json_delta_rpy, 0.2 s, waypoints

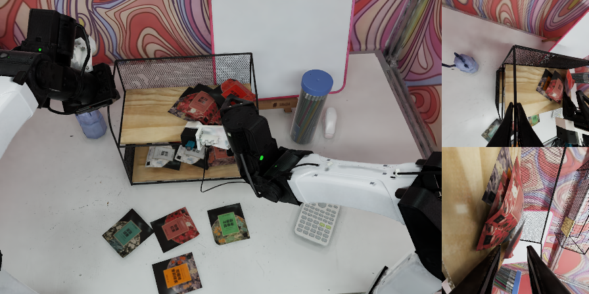R 387 -55 193, 95 12 -29, 28 5 96, 41. L 399 183 241, 52 -32 -79, -1 -93 37, 4. Camera -120 -1 790, 57 -3 -82, -6 -100 -1

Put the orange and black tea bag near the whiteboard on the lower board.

{"right": {"position": {"x": 0.1, "y": 0.0, "z": 0.0}, "grip": 0.44}, "left": {"position": {"x": -4.1, "y": -0.2, "z": -2.8}, "rotation": {"roll": 0.3, "pitch": 1.9, "yaw": -0.2}, "grip": 0.00}}
